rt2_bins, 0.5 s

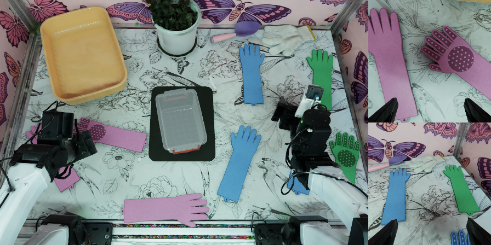R 365 -334 134, 90 -21 -38, -22 -98 4, 91. L 236 322 83, 36 16 -92, 42 -91 0, 88. Camera 5 5 864, 38 0 -93, 0 -100 1

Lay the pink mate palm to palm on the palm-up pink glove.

0 128 128 128 128 128 128 0 99 141 129 110 161 148 14
